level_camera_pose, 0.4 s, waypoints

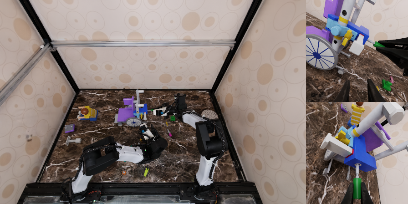R 14 736 538, -90 34 27, -5 -69 72, 12. L -13 775 437, -13 15 98, 87 -45 19, 28. Camera 888, 1 77 64, 100 -1 0
R504684385410534527495431572012 L497694359487515598587455519028

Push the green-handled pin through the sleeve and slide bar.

R503684385410534528495430571006 L497694359486515598588456519027
